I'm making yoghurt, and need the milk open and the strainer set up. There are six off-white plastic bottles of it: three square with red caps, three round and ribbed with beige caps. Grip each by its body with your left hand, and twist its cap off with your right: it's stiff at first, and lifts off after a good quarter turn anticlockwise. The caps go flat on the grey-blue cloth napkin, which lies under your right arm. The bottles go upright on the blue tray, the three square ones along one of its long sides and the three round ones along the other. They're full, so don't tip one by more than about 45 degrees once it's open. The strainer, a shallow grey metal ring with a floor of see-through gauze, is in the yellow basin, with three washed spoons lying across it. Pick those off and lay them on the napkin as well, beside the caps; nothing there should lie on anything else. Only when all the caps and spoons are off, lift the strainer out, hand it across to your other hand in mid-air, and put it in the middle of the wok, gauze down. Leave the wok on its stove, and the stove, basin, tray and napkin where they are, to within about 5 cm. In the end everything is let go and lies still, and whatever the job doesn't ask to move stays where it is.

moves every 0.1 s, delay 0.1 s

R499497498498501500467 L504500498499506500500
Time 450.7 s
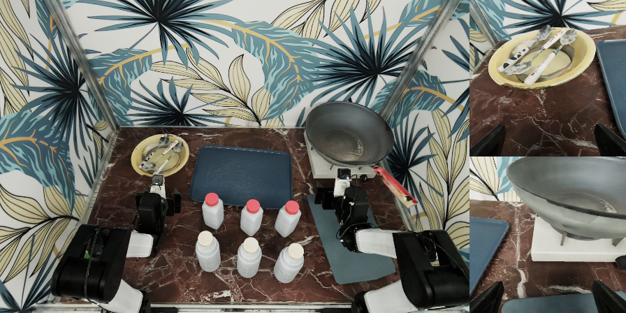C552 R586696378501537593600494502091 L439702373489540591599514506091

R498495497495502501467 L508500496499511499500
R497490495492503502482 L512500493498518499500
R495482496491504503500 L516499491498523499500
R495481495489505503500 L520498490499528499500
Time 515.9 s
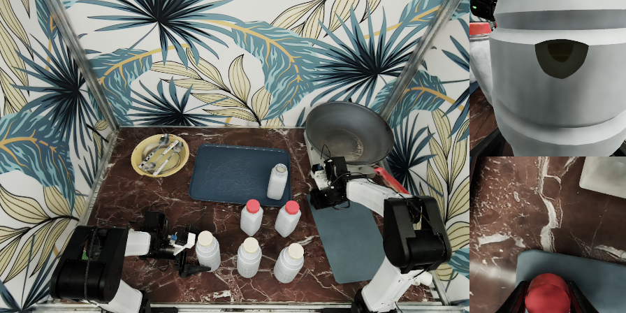C552 R578716371490595531596501527041 L486699319599513496496500400089

R501502498 L500501498
R501502498
R501502498
R501502498
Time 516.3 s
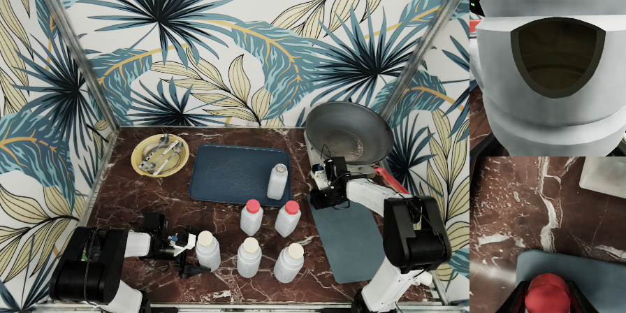C552 R578716371490595531596501527041 L486700318599514496496500400089

R501502498
R501500498499501500522 L500500500500500499460
R500498498499501500522 L500500500500500499460
R501488495499500500520 L500500500500500499460
R502479491 L500500500500500499460
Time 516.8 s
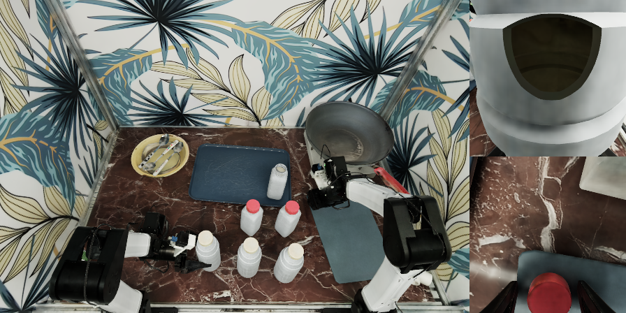C552 R578716372490595531596501527061 L486700318599514496496500400059

R500465488 L500499500500500499460
R496451486500500500500 L500500500500500499460
R489440491502500501500
R483434497503500501500
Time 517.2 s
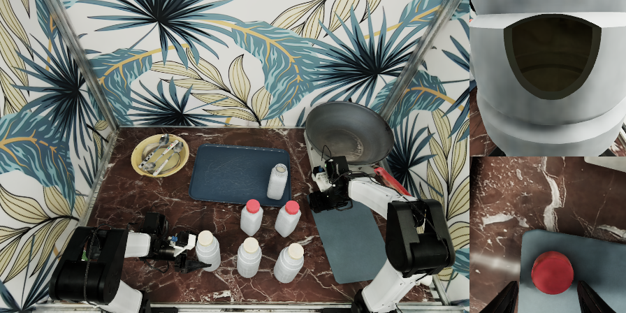C552 R578712366491597524596502528061 L486700318599514496496500400058

R477438496501501501500
R476444492499501500500
R476446489497502500500
R476447488497502500500
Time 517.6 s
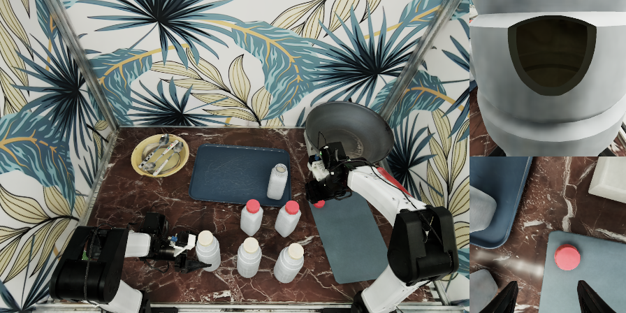C552 R571698367491597522595503530061 L486700318599513496496500400058

R475448488497503500500
R475453487496503500500
R474458485494503499500
R474460484494503499500
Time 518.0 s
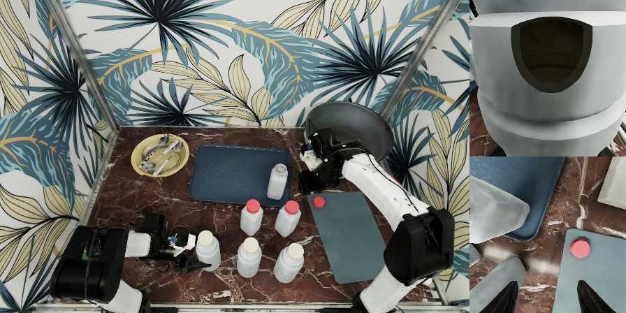C552 R562684365490598519595504530061 L486700318599513496496500400058

R473461481495503499500
R473461479496503500500
R472463477496504500500
R472465477497505500500
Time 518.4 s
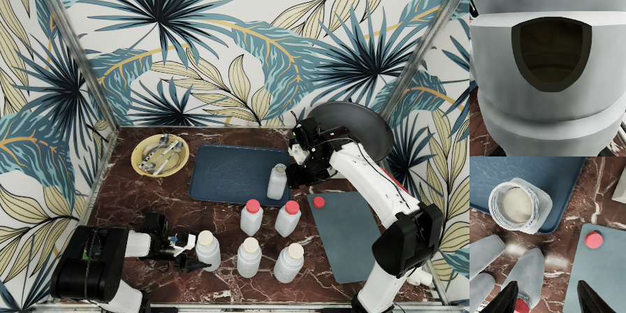C552 R550673362491599513595505530061 L486700318599513496496500400058

R471468475497505500500
R471470473498505501500
R471473471499506501500
R471476470500506502500
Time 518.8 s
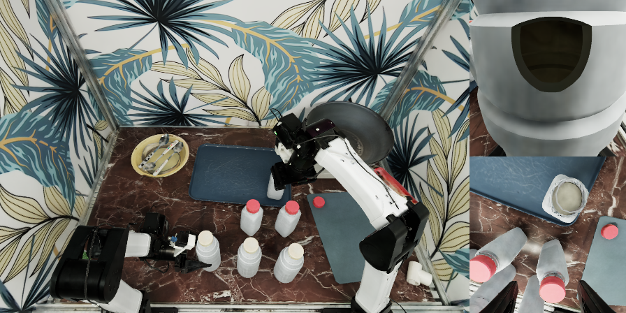C552 R539667356490599510595506530061 L486700318599513496496500400058

R470478471502507502500
R470479472503507503500
R469480474506507503500
R469480475507507504500
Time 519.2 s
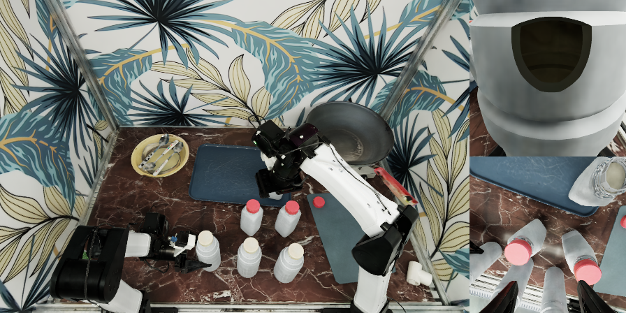C552 R528664347490599509596507528061 L486700318599513496496500400058

R468481476509507505500
R467481478511507506500
R467482479513507506500
R465482481514507508500
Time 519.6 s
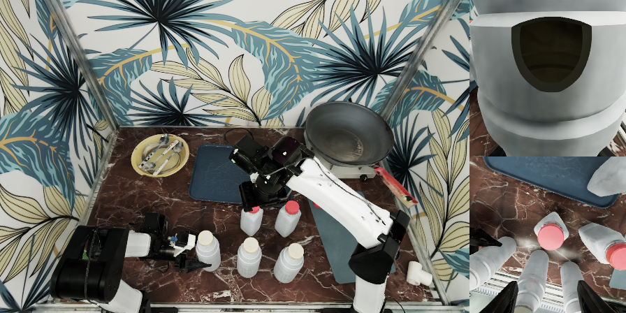C552 R517662337490599514596506527061 L486700318599513496496500400058

R464483482516507509500
R463484484516507509500
R463485484516507509500
R463486485515507509500
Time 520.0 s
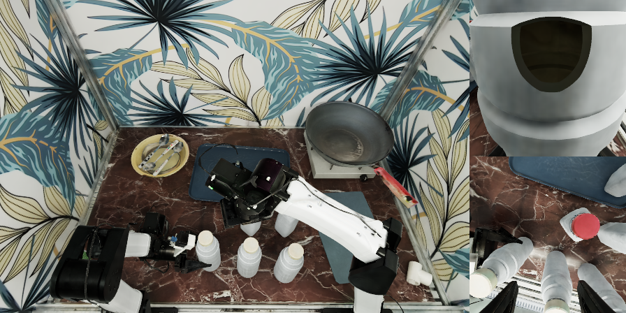C552 R505661328486596524596507527062 L486700318599513496496500400058

R462484486514507510500
R461480486513507511500
R461482487510506509500
R465486488508506507500
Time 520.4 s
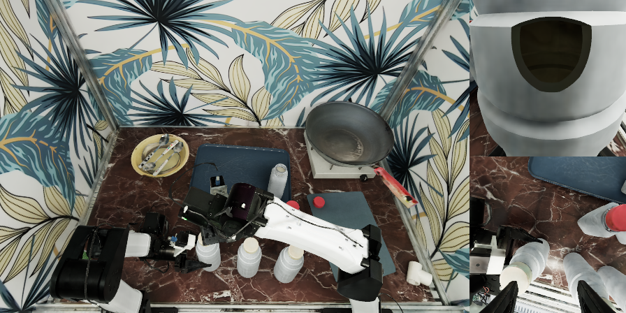C552 R492662321484593533596508526062 L486700318599513496496500400058

R478489492506505505500
R493497496504505500500
R502499500503504498500
R502500502503504498500
